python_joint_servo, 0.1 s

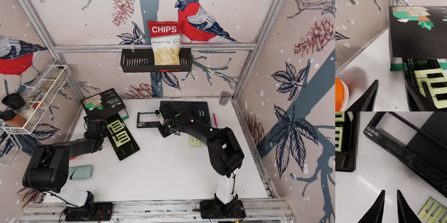R joints 35 107 82 -36 -2 0, 376 -41 107, 36 28 -89, 58 -82 -3, 22. L joints -2 93 40 12 -27 -22, 398 367 80, 68 44 -59, 54 -84 -1, 50. Camera -131 -52 874, 65 -1 -76, -2 -100 0
right.servo_j([0.613, 1.876, 1.426, -0.637, -0.039, -0.007])
right.gripper.move(0.022)
left.servo_j([-0.037, 1.615, 0.690, 0.214, -0.466, -0.389])
left.gripper.move(0.050)

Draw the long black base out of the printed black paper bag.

right.servo_j([0.687, 1.968, 1.560, -0.716, 0.038, 0.088])
right.gripper.move(0.021)
